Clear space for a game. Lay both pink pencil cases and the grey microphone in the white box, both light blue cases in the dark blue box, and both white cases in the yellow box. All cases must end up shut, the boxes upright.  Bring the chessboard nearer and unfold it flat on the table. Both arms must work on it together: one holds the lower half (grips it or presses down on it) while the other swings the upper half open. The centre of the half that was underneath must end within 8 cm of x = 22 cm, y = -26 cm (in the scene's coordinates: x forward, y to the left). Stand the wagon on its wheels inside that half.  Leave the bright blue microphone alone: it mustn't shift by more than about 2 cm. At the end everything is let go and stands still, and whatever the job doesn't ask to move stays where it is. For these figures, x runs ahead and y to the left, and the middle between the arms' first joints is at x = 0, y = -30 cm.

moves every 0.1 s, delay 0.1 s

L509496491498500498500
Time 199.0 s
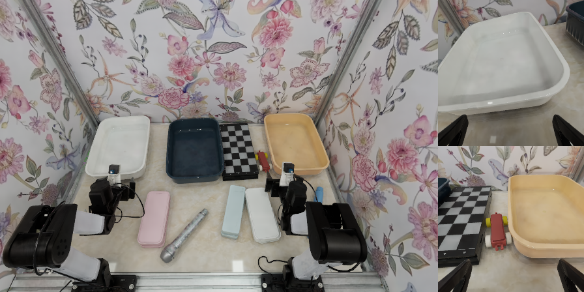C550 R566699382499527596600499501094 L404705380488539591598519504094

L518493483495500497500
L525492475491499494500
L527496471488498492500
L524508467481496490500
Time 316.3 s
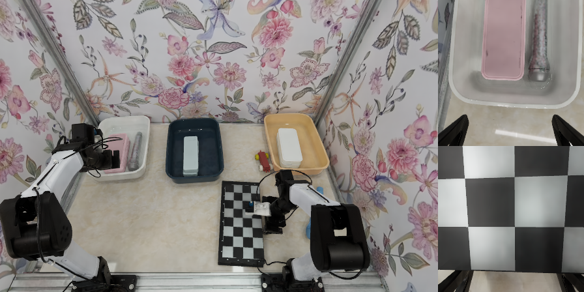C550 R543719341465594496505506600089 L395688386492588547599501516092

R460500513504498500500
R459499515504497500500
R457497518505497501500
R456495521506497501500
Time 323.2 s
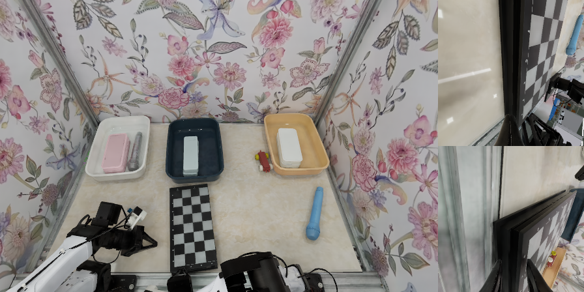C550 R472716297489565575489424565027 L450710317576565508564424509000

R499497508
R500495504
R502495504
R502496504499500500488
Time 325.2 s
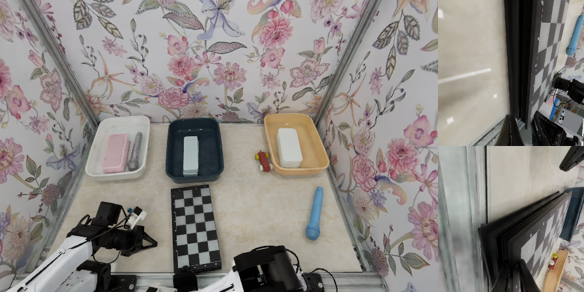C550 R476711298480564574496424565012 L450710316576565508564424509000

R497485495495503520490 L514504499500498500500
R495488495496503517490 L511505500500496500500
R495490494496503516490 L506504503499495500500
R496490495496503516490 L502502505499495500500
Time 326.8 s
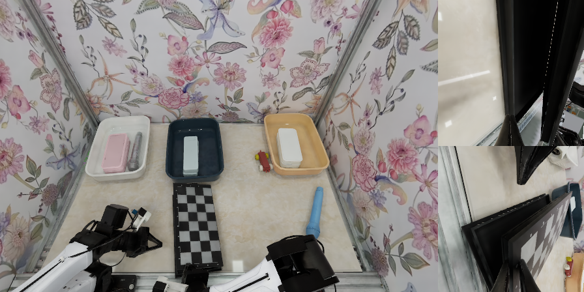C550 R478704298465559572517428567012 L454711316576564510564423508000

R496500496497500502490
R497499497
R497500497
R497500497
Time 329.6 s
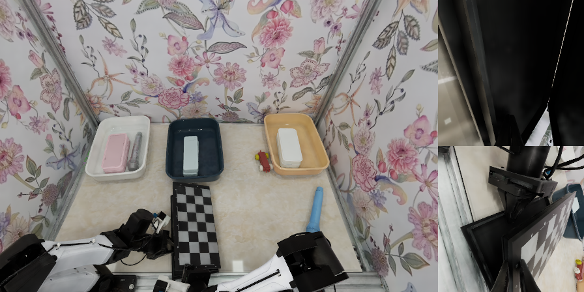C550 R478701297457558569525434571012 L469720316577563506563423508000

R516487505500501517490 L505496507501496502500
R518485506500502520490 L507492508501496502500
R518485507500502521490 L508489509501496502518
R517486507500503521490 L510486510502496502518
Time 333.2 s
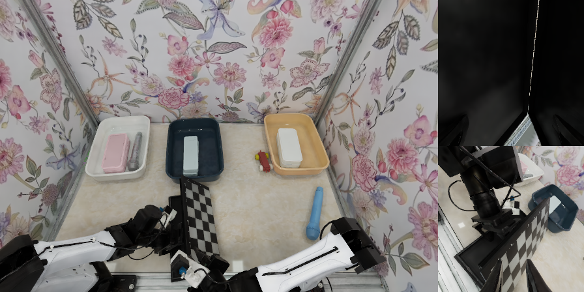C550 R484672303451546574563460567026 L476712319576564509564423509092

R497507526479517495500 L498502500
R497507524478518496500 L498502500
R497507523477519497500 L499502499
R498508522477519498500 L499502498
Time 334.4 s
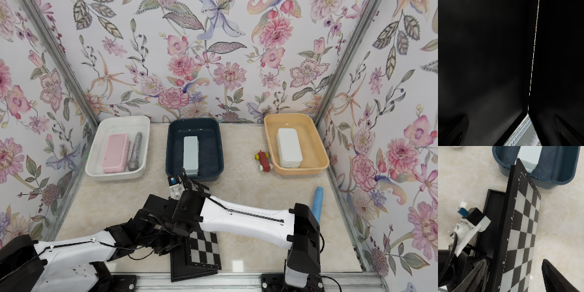C550 R478675337492585553595490530060 L476712319576564509564423509092

R496509514481511503500 L499502499
R497507505486506502500 L499502499
R497507502488504501500 L499502499
R498507502490503501500 L499502499
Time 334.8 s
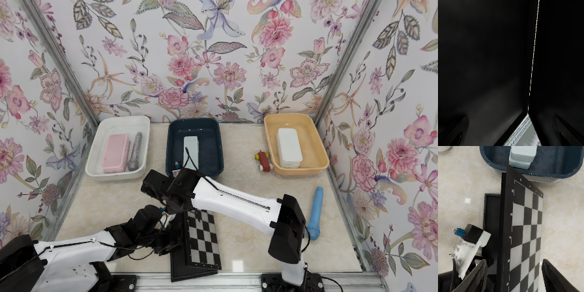C550 R477677342494590543597496522060 L476712319576564509564423509092

R497506505491503502500 L499502499
R497506506492503502500 L499502499
R497505505493503502500 L498502500
R496504504493502502500 L498502500
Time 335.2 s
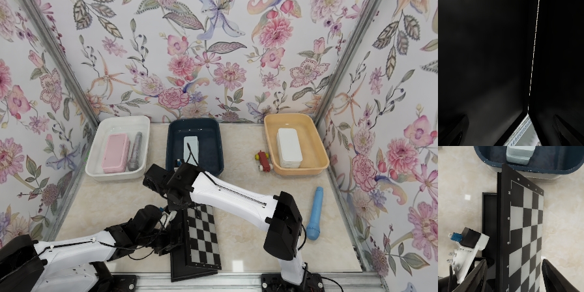C550 R477678345495592539598498519060 L476712319576564509564423509092

R496504504493502501500 L499502499
R496504504494502501500 L499502499
R497504502494501501500 L499502499
R499503499495501501500 L499502499
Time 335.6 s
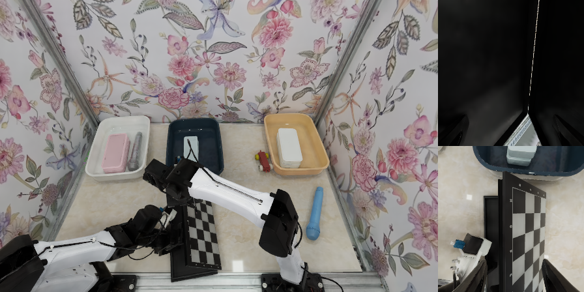C550 R476679348494592538599499517060 L476712319576564509564423509092

R499502498495500501500 L499502499
R498502497496500501500 L499502499
R499502497496500500500 L499502500
R499502497496500500500 L499502499
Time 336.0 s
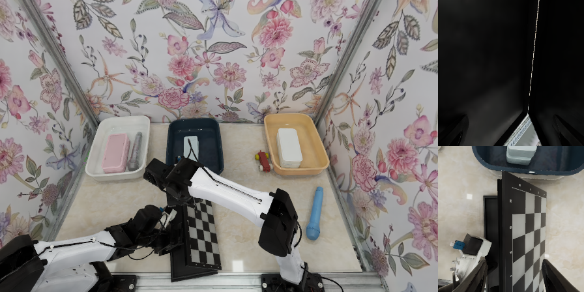C550 R476679347494593537599500517060 L476712319576564509564423509092

R499501498496500500500 L499502500
L499502499
L498502499
L499502499
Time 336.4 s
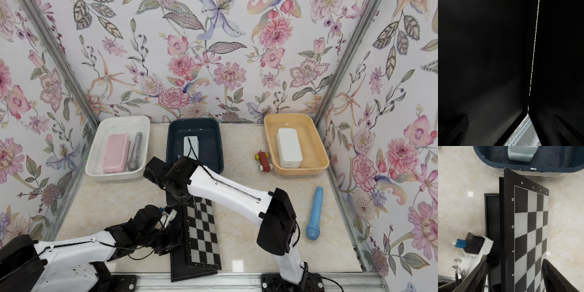C550 R476680347494594534599501516060 L476712319576564509564423509092

L498502499
L499502499
L498502500
R500509497 L499503499
R500518494 L499504499
R502528494 L499504499
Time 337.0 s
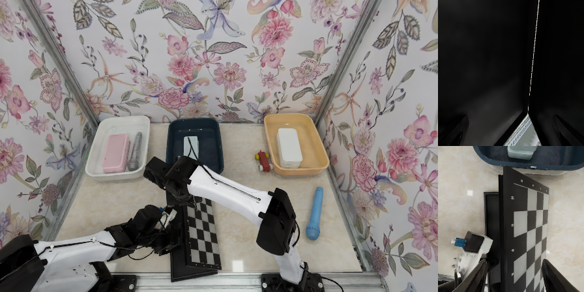C550 R476682347495594533599499516060 L476712319576564510564423509092

R501528496 L498504499
R497523499503500504500 L498504499
R495520500504500505500 L499504499
R499507501503500506485 L499504499
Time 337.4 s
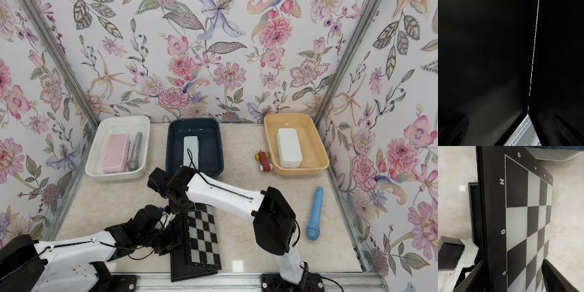C550 R478695346499595530599496516060 L476712319576564510564423509092

R502493502503500506485 L499504499
R509480503502500509492 L499503499
R517474502500499510500 L498503499
R524472503498499512500 L498503499
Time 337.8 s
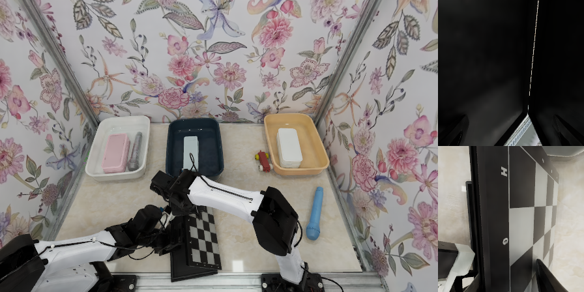C550 R479695346494595530599501516046 L476712319576564510563423508092

R528473504497499512500 L498504499
R530479503497498512494 L498504498
R529485501497497512494 L498504498
R528489501497496512494 L498504498
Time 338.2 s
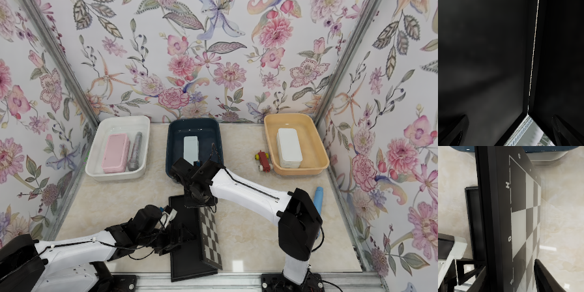C550 R490688348485595526598512513040 L476712319576564510563423508092

R527491501496496512500 L498504498
R526494501496495513495 L499504498
R526495501497495514500 L498504498
R525498500497494516500 L499504498
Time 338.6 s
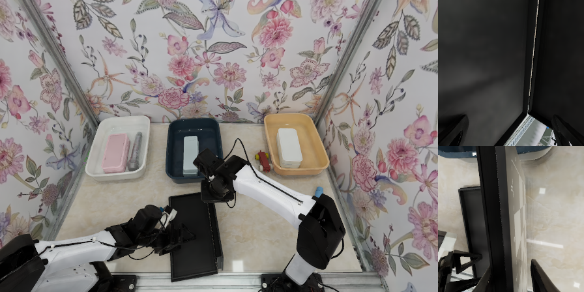C550 R501687350476595521597523510034 L476712319576564510563423508092

R523499500497493517500 L498504498
R520502500497492518500 L498504498
R517503500497492518500 L498504498
R515505500497491519494 L498504498
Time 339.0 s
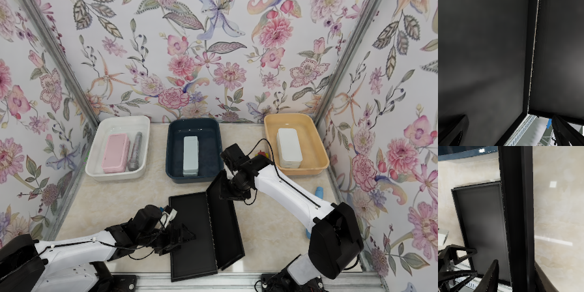C550 R512690352465592514594535507034 L476712319576564510563423508092

R514506500498491519494 L498504498
R513508499499490520500 L498504498
R512509499499490520500 L498504497
R510511499499490520500 L498504498
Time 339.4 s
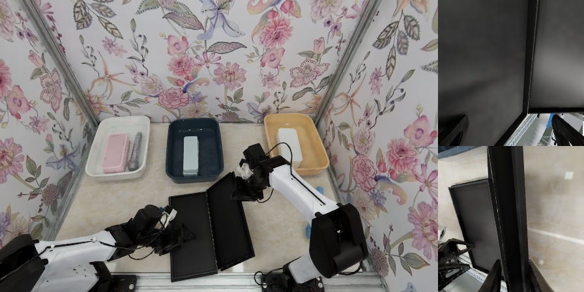C550 R521695354452587507588548505029 L476712319576564510563423508092

R508514499499489520500 L498504498
R506519498498489520505 L498504498
R505521497498489520505 L498504498
R502521497498490520506 L498504498
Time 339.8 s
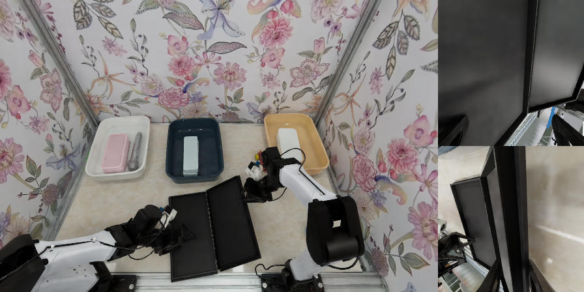C550 R528702355440580500580560505033 L476712319576564510563423508092

R501521496499490520500 L498504498
R499521495499491521505 L498504498
R498521496500492521500 L498504498
R496521495499492521505 L498504498
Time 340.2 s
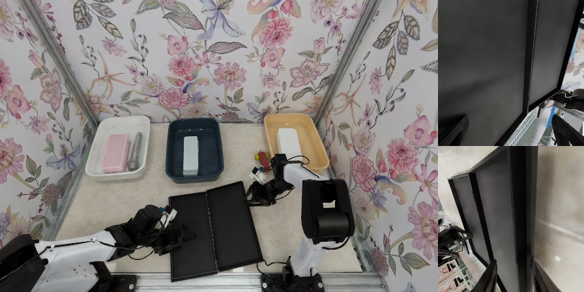C550 R531711356429570493570571505039 L476712319576564510564423508092

R495521494499493519500 L498504497
R494513495501494516500 L498504497
R498502498503496512500 L498504497
R502494501505497509500 L498504497
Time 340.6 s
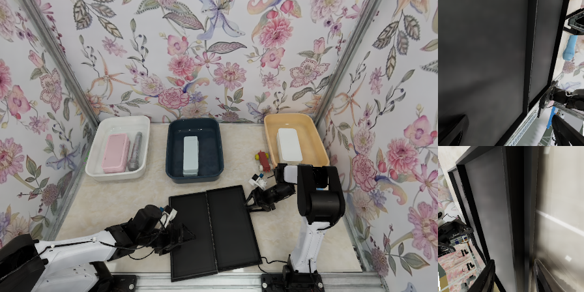C550 R531719355421560487560580505042 L476712319576564510564423508092

R506494500503498506500 L498504497
R507494498501499505500 L498504497
R505494495500499505500 L498504498
R504494494499498504500 L498504498
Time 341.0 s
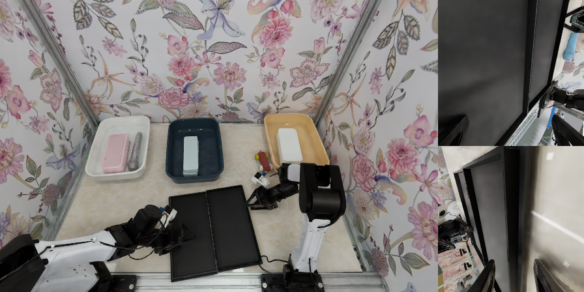C550 R535719357420559489559580508042 L476712319576564510564423508092

R504493494499498504500 L498504498
R505493495498499504500 L498504497
R506493494498499503500 L498504498
R503495493498499503500 L498504498
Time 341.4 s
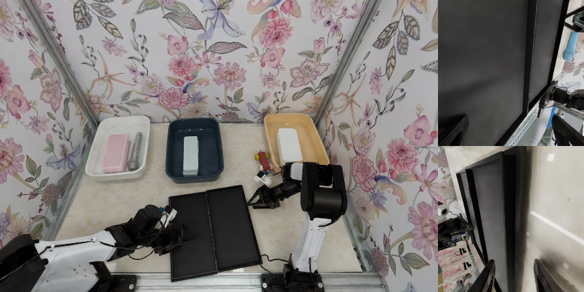C550 R537718358420558489558581509042 L476712319576564510564423508092

R500496492498498503500 L498504498
R498497492498498502500 L498504497
R498497493498499502500 L498504497
R498497493498499502500 L498504497
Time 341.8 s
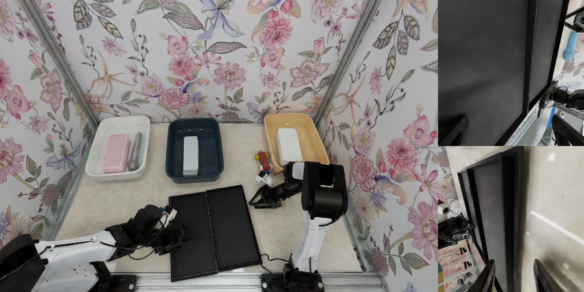C550 R538717358419558489557581510042 L476712319576564510564423508092

R498497493498499502500 L498504497
R498497494 L498504498
R498497495 L498504498
R498498497 L498504498
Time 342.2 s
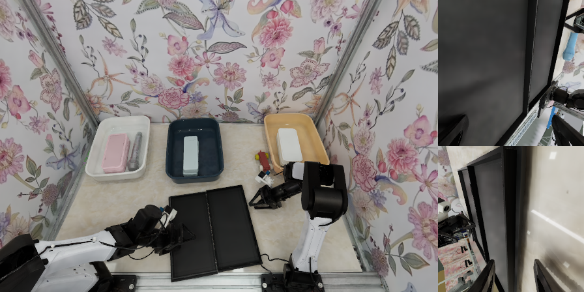C550 R538717356419557487557582509042 L476712319576564510564423508092

R498499498 L498504497
R498499499 L499504497
R499499499 L498504497
L498504498
L498504498
L498504498
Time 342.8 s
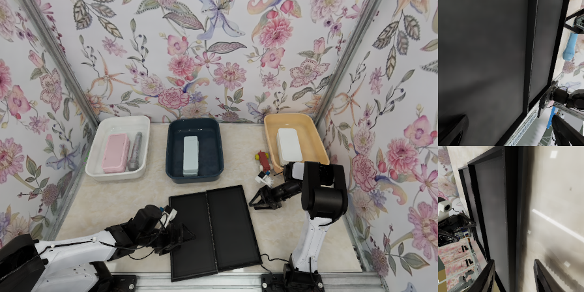C550 R538717356419557487556582509042 L476712319576564510564423508092

L498504498
L498504498
L498504497
L499504497
R504488503 L494490497
R509475507501501498500 L490477496
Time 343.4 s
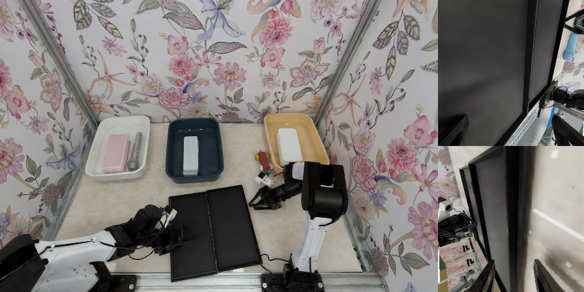C550 R537717355418556487556583508042 L476712319576564510564423508092

R512474522503503492500 L483470503499500502500
R514476537507505486500 L480467511500500501500
R513483542508507479500 L478470519501501501500
R514491541507509475500 L477474518501503501500
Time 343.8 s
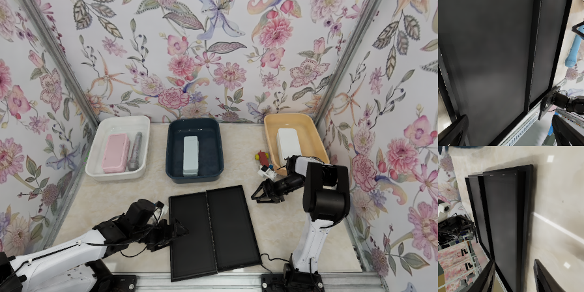C550 R541710363422562493562578508042 L467707324569570515569429513092

R513496539508509472500 L477476518502504502500
R513497542510510470500 L479476518503505502500
R515496543512510469500 L479476520504505503500
R516495545513511469500 L479477522505504504500
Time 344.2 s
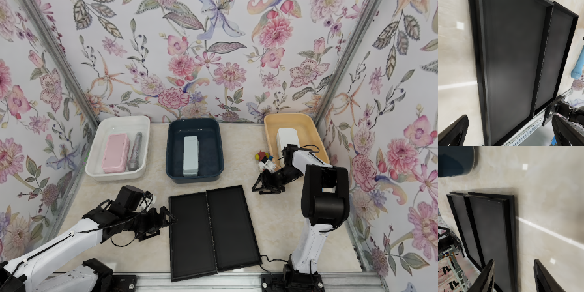C550 R542710371439579499579561507042 L457704332561577517575436517092

R517493546514511468500 L479477524506503505500
R518492547515511468500 L478477525507502506500
R518490548516511468500 L476478528508501508500
R519489548517511468500 L474479530509500509500
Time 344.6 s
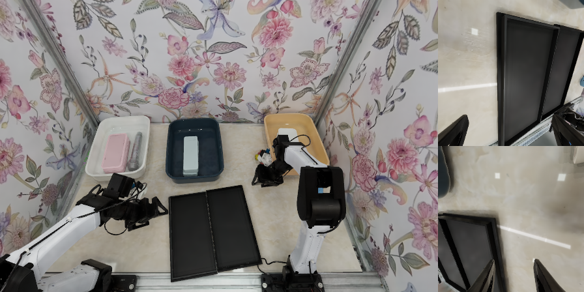C550 R544710379462592507593537506042 L447701339552583519582445517092

R519489549517510468500 L473480532510500510500
R519491549516510468500 L473480532510500511500
R520492552515510468500 L473480534511499511500
R520495551514509468500 L472479535511499512500
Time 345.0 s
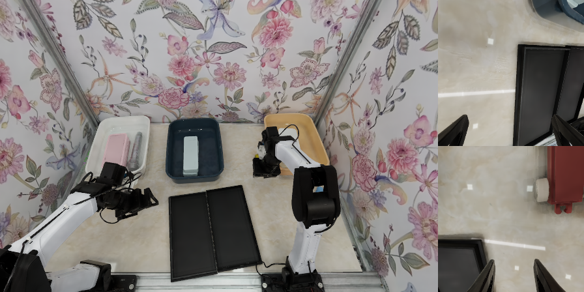C550 R547708388489598518599511505042 L437698347539589524589457517092

R521495553514509468500 L471480536511499512500
R522493553514508468500 L471479537512499512500
R522494555513508470500 L471479538512499512500
R522496555512507473500 L471479538512499512500
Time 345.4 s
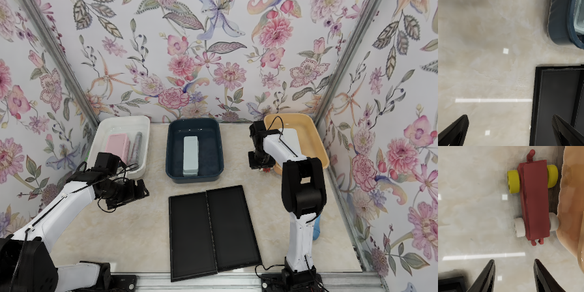C550 R550709401515596525599484502042 L426696355523593529594471518092

R518496540510506480500 L470479540512500512500
R514494525509505486500 L470479540513500512500
R509490514508504491500 L469478541513500511500
R505489514508503493500 L469477543514501511500
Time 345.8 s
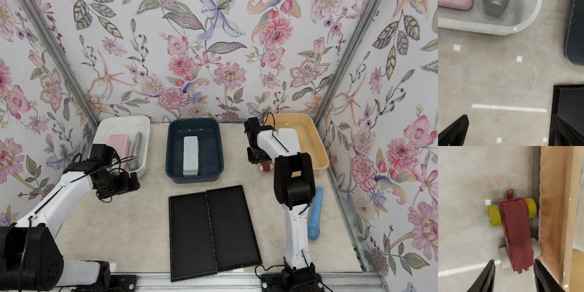C550 R554711408528592526596472500042 L416695363509594533597484518092

R503490514508503494500 L469476546514501510500
R503490514508503495500 L470476547514501509500
R502491513507503496500 L481478538513502506500
R501493512506502497500 L482478536513502504500
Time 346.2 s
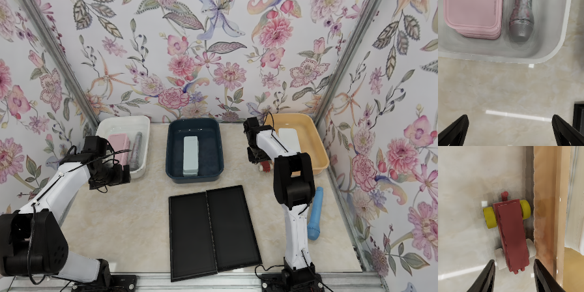C550 R554709409531591529595468498042 L406693372498593536598495518092

R501496508504502498500 L484478534513502503500
R501501504 L482478536513501503500
R500503501 L488479532512501502500
R500503500 L491481529512502501500
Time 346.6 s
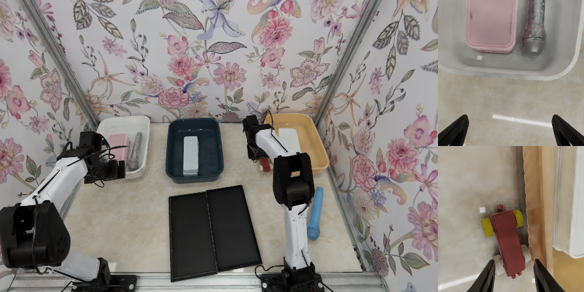C550 R555708411534589532594466495042 L400693376493592538598500517092

L492481528512502500500
L491481528512501499500
L493481529511501499500
L494481528511501499500
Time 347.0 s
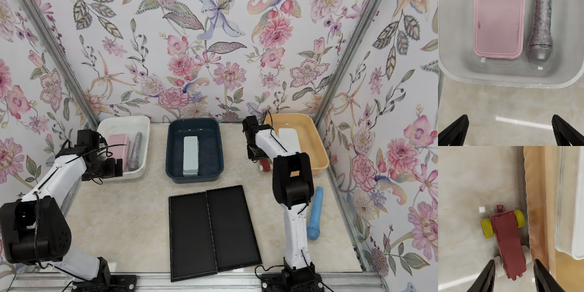C550 R554709412534589532594466495042 L397693378492592538599502517092

L495481527512501499500
L494482525511501499500
L494482525511501499500
L497481524511501499500
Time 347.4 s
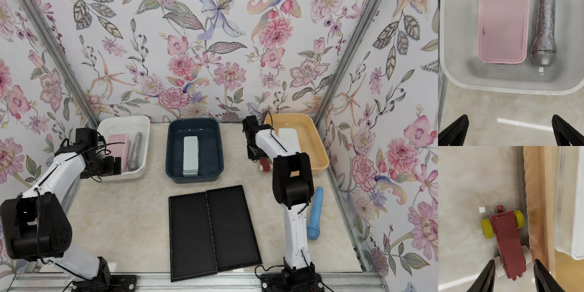C550 R554708412534589532594466495042 L395693380491592539599503517092

L499481522511501498500
L501481521511501498500
L501481521511501498500
L501481521511501498500
L501481521511501498500
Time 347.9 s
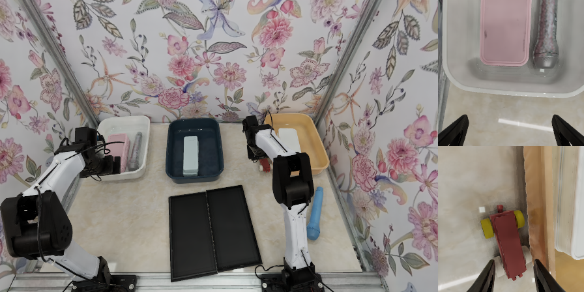C550 R554708412534589532594466495042 L395692381490591540599503516092

L501483518510500498500
L501489512507500498500
L502494506504500498500
L502497503
